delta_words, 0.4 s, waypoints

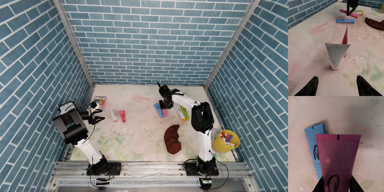R 189 832 577, -3 97 24, 99 0 13, 36. L -273 750 452, 81 46 37, 44 -4 -90, 63. Camera 893, 2 77 64, 100 -3 0

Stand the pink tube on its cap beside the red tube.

R left 73 up 46 near 5 tipaway 23 ccw 5 tipleft 8 close 6 L right 0 tipaway 0 close 1
